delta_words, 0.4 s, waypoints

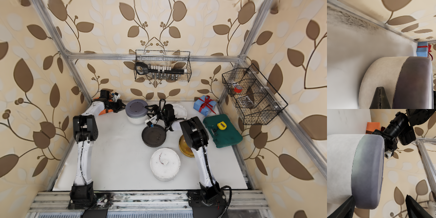R -98 735 633, -89 11 45, -11 -99 3, 74. L -275 791 718, 70 58 42, 65 -76 -4, 0. Camera 863, 2 75 66, 100 -2 0

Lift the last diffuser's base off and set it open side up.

R down 9 away 1 tipnear 1 cw 1 tipright 1 open 1 L up 25 away 1 tipaway 3
